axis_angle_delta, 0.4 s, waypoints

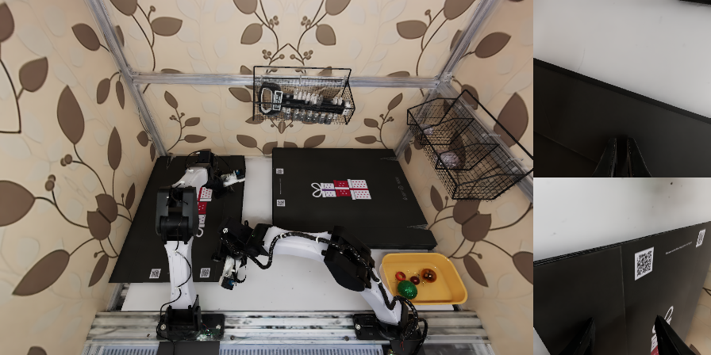R 198 228 54, 0 60 -80, 6 80 60, 52. L 504 223 45, 30 -46 -83, -94 -30 -17, 9. Camera -123 79 885, 64 -1 -77, -1 -100 1

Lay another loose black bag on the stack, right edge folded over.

right position: 1.0 -5.4 3.6; rotation: -0.05 -0.02 -1.00 17.0; gripper: 5.2
left position: -0.4 0.0 2.7; rotation: 0.75 -0.58 -0.31 0.2; gripper: 0.8
